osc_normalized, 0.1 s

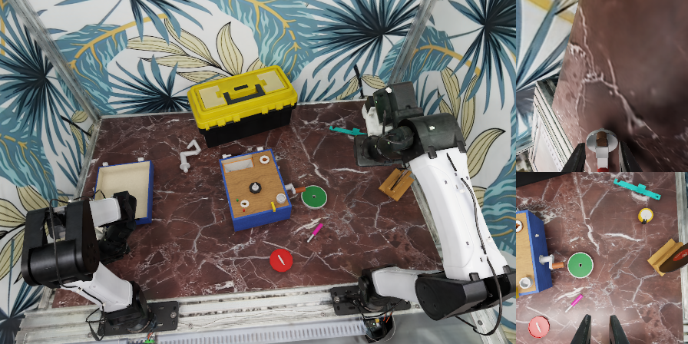R 267 -283 304, 49 0 -87, -1 -100 -1, 18. L 151 442 25, -29 64 -71, 43 -58 -69, 31. Camera -139 -7 882, 55 -3 -84, -8 -100 -1

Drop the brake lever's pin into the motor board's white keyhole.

[0.000, 0.000, 0.000, 0.000, 0.000, 0.000, 0.64, 0.003, 0.000, 0.000, 0.003, 0.003, 0.001, 0.36]
